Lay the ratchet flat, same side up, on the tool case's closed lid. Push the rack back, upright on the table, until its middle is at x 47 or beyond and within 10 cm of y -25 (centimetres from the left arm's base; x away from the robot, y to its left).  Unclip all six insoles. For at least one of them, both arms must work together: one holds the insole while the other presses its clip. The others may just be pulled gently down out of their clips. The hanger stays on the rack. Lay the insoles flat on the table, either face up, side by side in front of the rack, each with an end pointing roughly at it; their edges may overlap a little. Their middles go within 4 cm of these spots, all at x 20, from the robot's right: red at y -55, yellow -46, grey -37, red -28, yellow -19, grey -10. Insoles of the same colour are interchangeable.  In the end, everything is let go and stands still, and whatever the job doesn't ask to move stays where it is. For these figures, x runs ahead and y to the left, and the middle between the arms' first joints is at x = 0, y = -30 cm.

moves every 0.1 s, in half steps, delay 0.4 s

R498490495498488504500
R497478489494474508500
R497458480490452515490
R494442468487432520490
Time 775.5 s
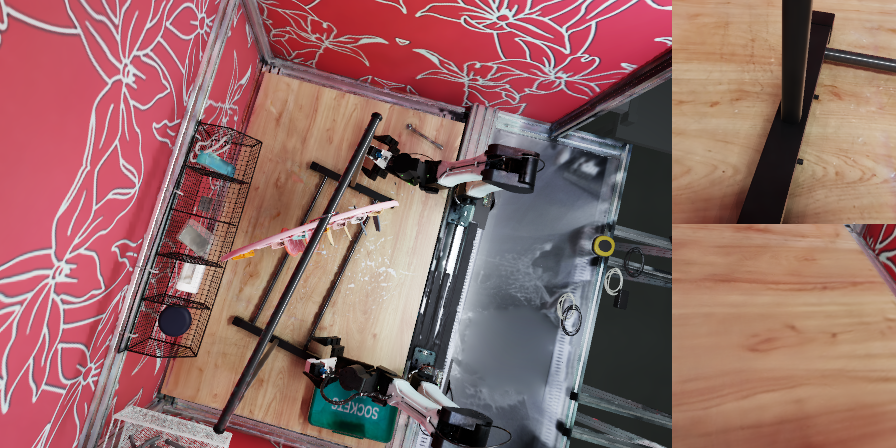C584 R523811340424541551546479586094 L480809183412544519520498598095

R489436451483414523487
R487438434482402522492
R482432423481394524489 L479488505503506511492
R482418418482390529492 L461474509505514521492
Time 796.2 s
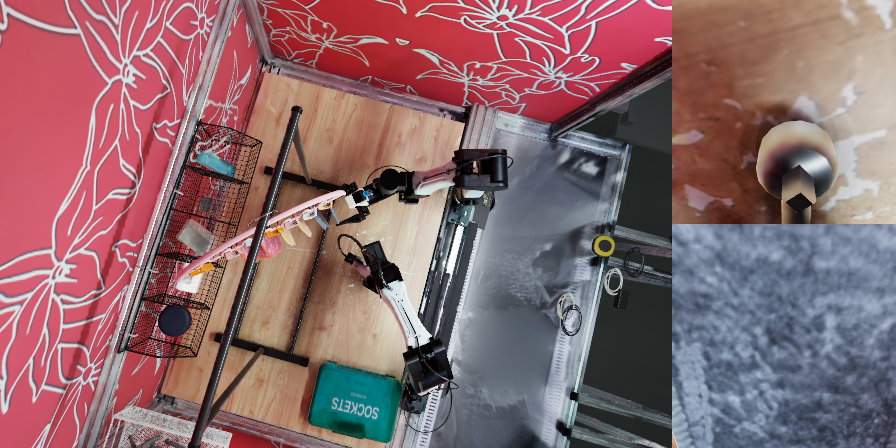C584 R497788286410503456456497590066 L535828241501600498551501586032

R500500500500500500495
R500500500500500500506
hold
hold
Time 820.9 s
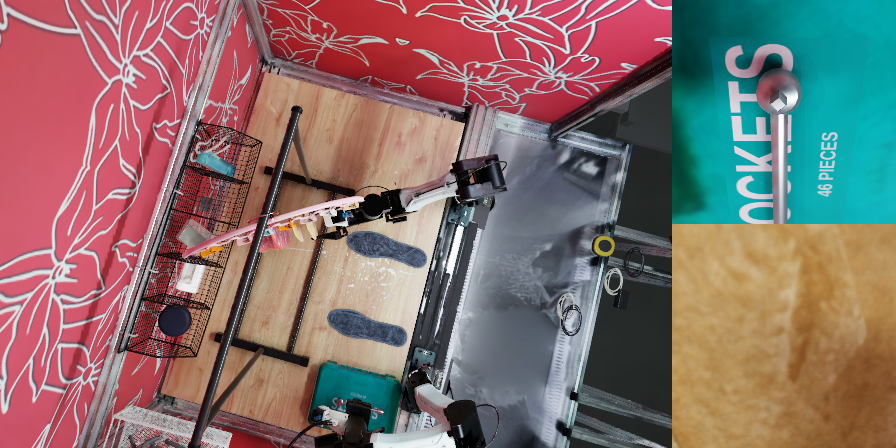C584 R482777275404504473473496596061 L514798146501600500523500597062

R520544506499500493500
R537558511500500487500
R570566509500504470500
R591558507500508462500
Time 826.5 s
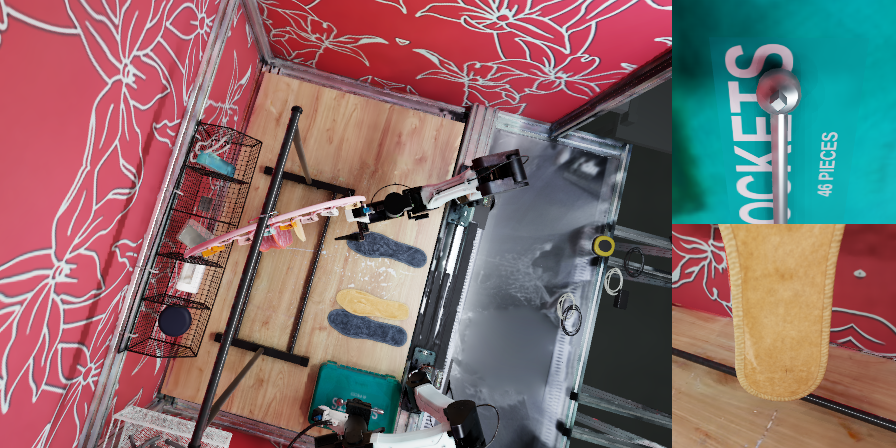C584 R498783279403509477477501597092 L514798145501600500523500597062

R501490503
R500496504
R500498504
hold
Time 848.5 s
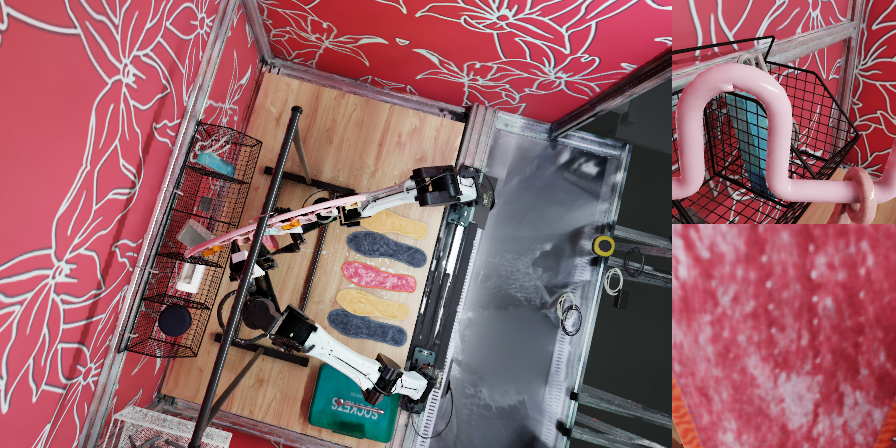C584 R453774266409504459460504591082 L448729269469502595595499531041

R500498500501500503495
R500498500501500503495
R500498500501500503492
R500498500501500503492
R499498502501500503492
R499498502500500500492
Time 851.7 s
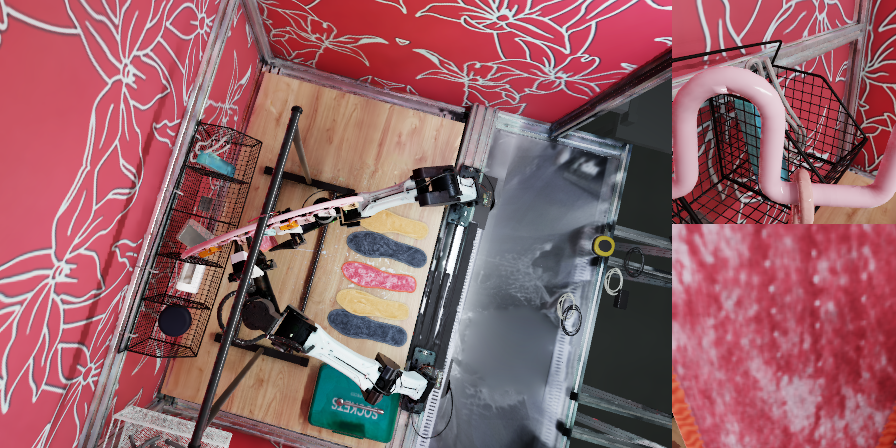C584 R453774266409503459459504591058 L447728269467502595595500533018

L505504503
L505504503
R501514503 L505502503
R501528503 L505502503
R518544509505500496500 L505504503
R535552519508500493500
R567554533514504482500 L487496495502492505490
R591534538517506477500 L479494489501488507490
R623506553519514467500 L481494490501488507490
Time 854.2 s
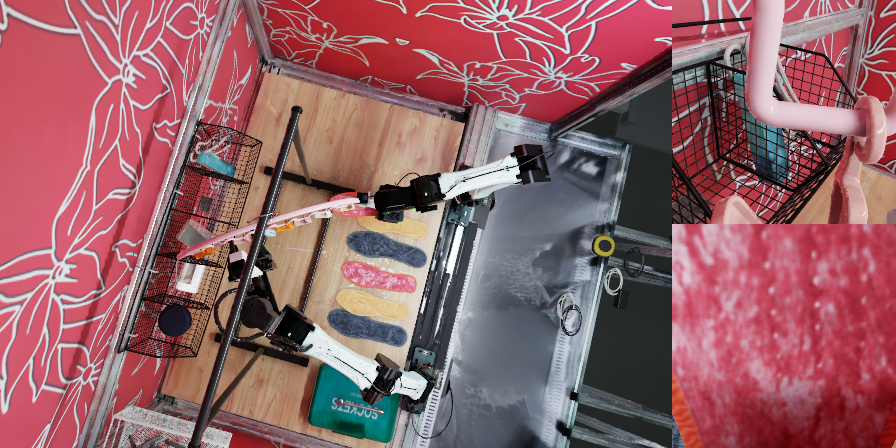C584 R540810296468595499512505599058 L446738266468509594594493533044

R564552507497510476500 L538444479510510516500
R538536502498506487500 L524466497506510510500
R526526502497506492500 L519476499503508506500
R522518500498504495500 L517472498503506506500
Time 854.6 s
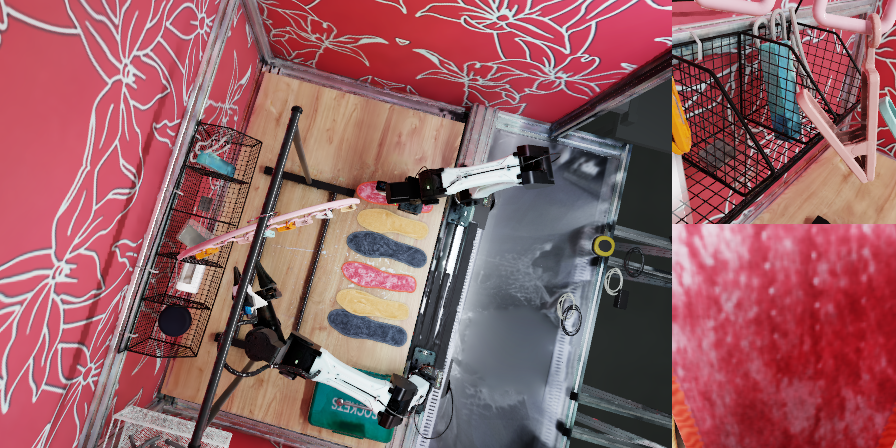C584 R561821302497600501528500596058 L450732249466506594594495534044

R524514501499504493500 L517472498503506506500
R526512502498504490514 L515474497503504506500
R528510503498504490513 L513476496503504504500
R529510501498504490508 L509478496
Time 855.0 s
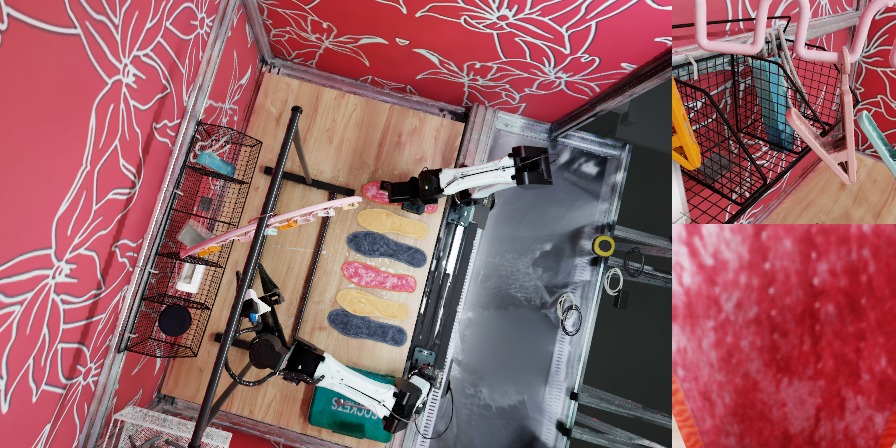C584 R563825302499600500528500596058 L451731249468504595595497533044

R529508501498504490500 L507480495
R526508502500502491500 L505484496
R517504502 L500488496
R512480502 L499492497
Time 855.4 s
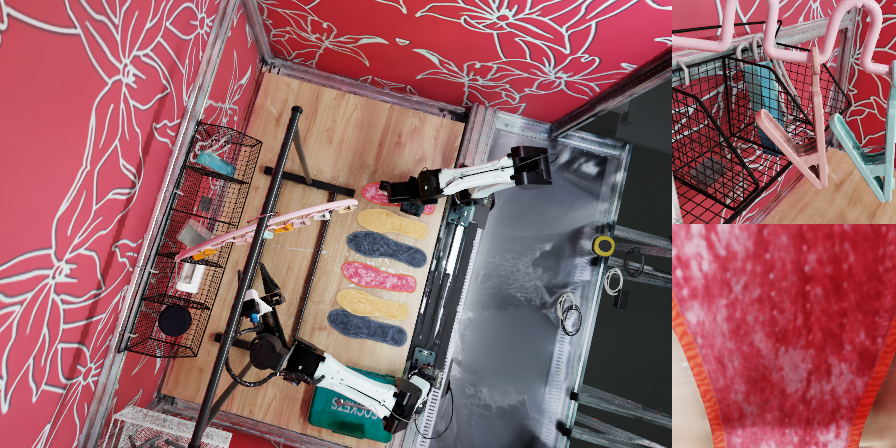C584 R563825302499600500529500596070 L453730249470503595595498530044

R508458502 L496496498
R502424501
R494398499
R496406500 L498506499
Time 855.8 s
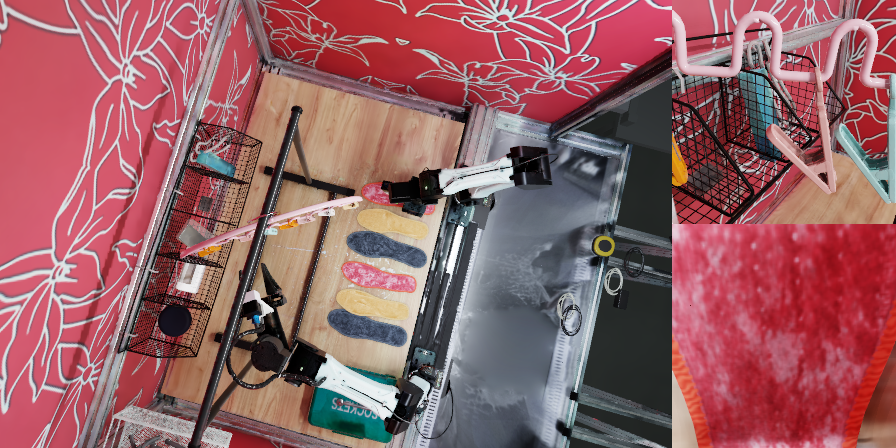C584 R565826302502600500530499595070 L453728249470502595595499530044

R507426499 L497508501
R515460501499500493500 L497506501
R513478500 L497506501
R506488501 L497504501
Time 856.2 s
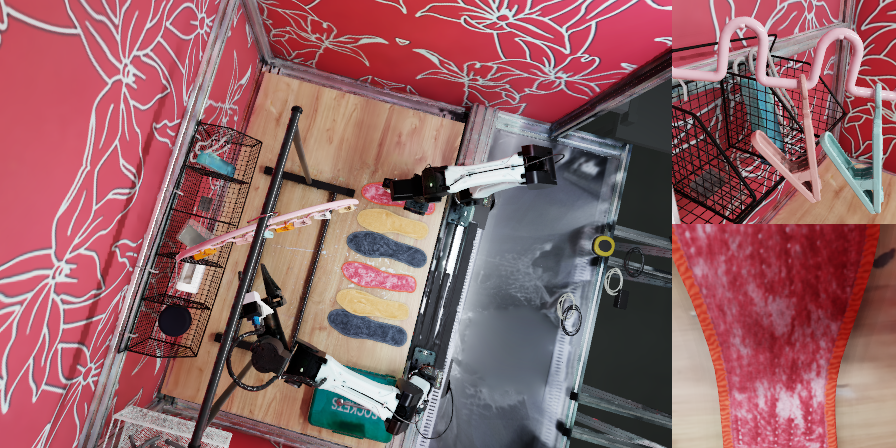C584 R563814302499600500530501595070 L453727249470501595595499530044

R498488499 L497504501
R494488499
R492488498
R492490498
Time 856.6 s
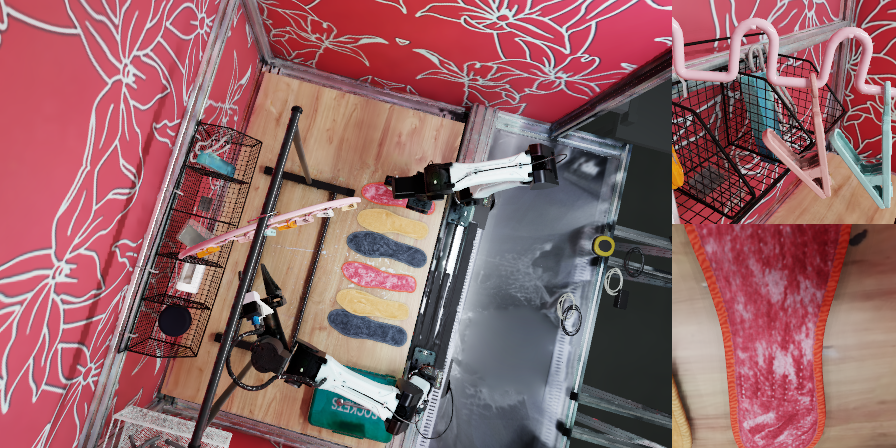C584 R566810303504600500531499595070 L453727249470502595595498530044

R494492499
R498496499
R498498499
hold
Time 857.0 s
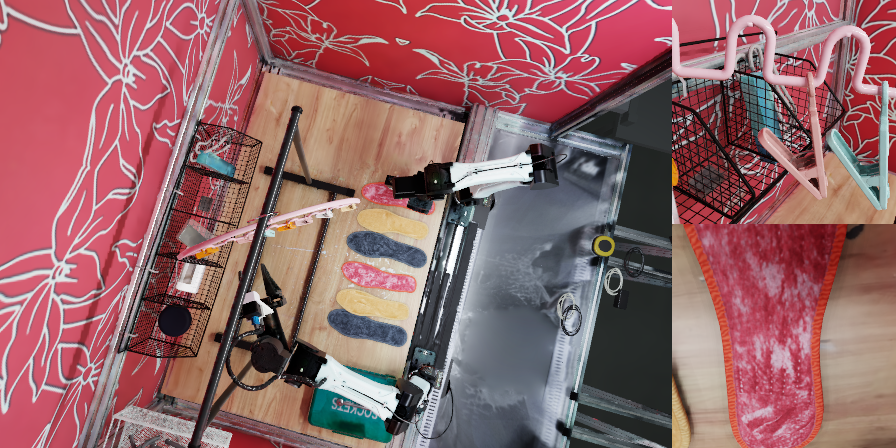C584 R566809303503600500531499595070 L453727249470502595595498530044

hold
hold
hold
hold
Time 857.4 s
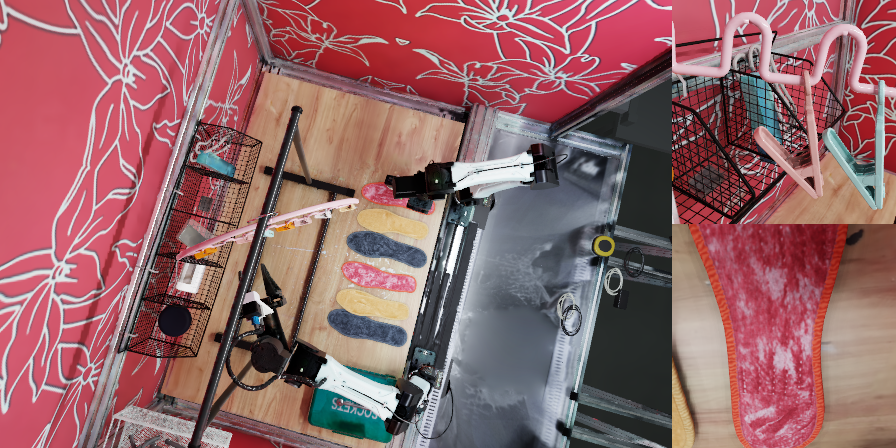C584 R565809303502600500531500595070 L453727249470502595595498530044

hold
hold
hold
hold
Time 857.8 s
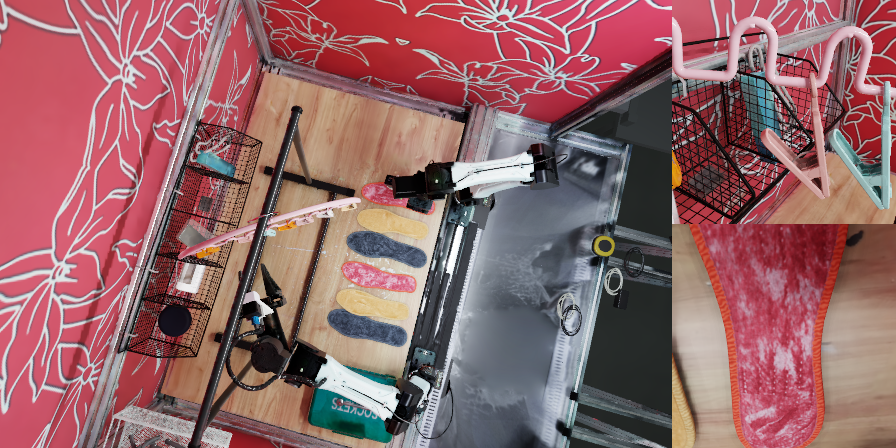C584 R565809303502600499531500595070 L453727249470502595595498530044

hold
hold
hold
hold
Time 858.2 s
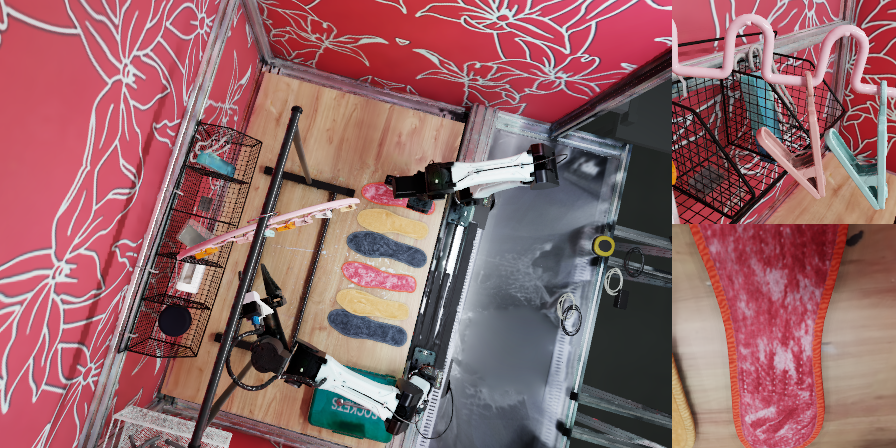C584 R565809303502600499531500595070 L453727249470502595595498530044

hold
hold
hold
hold
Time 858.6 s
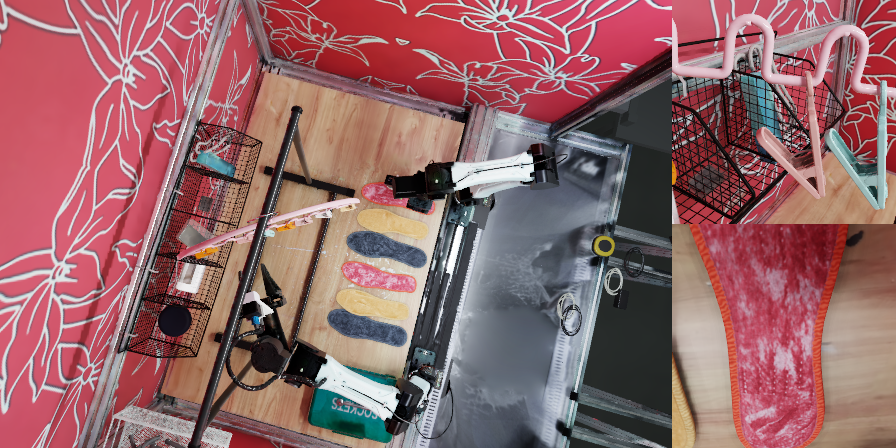C584 R565809303502600499531500595070 L453727249470502595595498530044

done
